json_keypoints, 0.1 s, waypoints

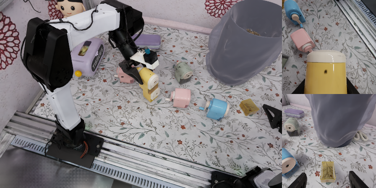R 274 -355 142, 80 49 -34, 54 -84 5, 67. L 249 102 174, -29 -59 -75, -88 47 -3, 47. Camera -134 -5 695, 50 16 -85, 28 -96 -2
{"right": {"points": [177.8, -414.3, 183.4, 250.3, -318.5, 140.4, 297.1, -391.4, 144.3]}, "left": {"points": [283.8, 172.2, 265.0, 219.4, 117.6, 173.4, 278.7, 85.7, 175.4]}}

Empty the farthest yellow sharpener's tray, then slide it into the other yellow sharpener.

{"right": {"points": [164.7, -262.2, 195.6, 206.2, -147.7, 157.4, 271.9, -204.8, 156.6]}, "left": {"points": [302.5, 162.7, 277.3, 244.0, 102.3, 188.1, 288.5, 80.4, 187.5]}}
